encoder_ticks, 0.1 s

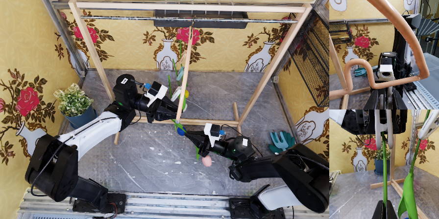R joints 36 86 12 83 -34 5, 219 -33 200, 34 93 12, 94 -35 2, 4. L joints -25 85 55 33 82 -1, 230 12 321, -31 -95 1, -95 31 -4, 18. Camera -110 37 836, 57 3 -82, 4 -100 -1
2452,3027,2182,2993,1656,2105,4,1759,3015,2669,2426,2985,2036,18

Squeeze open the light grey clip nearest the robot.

2457,3035,2188,3002,1666,2111,0,1760,3015,2669,2398,3008,2038,16
